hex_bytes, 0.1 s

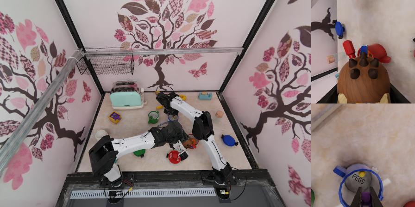R 131 778 560, 31 90 30, 91 -19 -37, 13. L 162 722 317, 71 68 18, -65 73 -22, 64. Camera 879, -1 76 65, 100 1 0

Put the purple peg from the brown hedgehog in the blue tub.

8077F47FF80180D7FDFFF800800800800800800C16
